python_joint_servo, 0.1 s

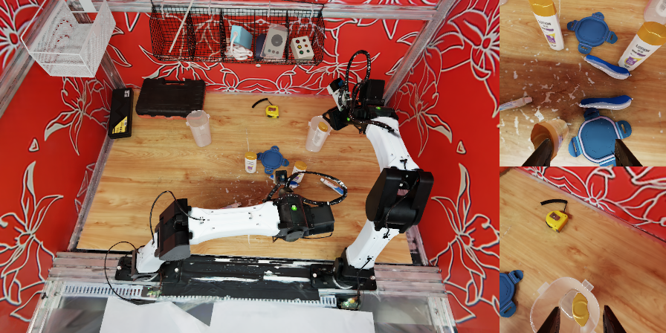R joints -3 107 92 -35 -24 -27, 498 -269 189, 62 37 -69, 53 -85 2, 38. L joints -81 121 112 -78 -39 -84, 180 -90 154, 64 7 -77, 11 -99 0, 52. Camera -112 -10 908, 48 1 -88, 4 -100 1
right.servo_j([-0.046, 1.864, 1.608, -0.617, -0.415, -0.468])
right.gripper.move(0.038)
left.servo_j([-1.412, 2.118, 1.960, -1.354, -0.686, -1.472])
left.gripper.move(0.052)

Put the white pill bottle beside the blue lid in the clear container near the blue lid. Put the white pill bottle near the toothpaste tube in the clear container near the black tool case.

right.servo_j([-0.030, 1.795, 1.601, -0.775, -0.474, -0.585])
right.gripper.move(0.050)
left.servo_j([-1.414, 2.098, 1.946, -1.398, -0.687, -1.535])
